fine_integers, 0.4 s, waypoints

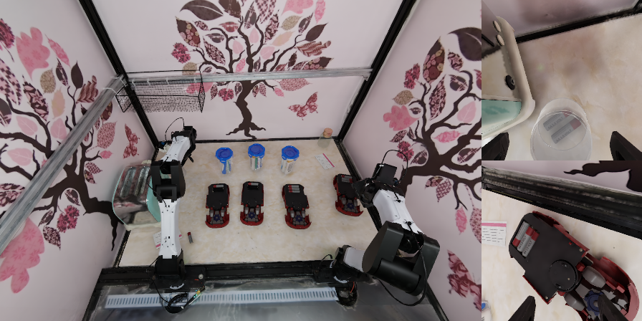R 271 -457 131, 50 -27 -82, -85 -33 -40, 54. L 509 391 96, 14 60 -79, 96 -27 -3, 91. Camera -150 49 860, 65 0 -76, -3 -100 -3
27054,-45714,13085,-23273,17652,-9002,5446,50878,39110,9623,-21027,-15782,-6966,9118

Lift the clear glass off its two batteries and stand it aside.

27081,-45702,13053,-23358,17586,-9034,5508,51126,39518,8437,-21081,-16168,-7412,9178
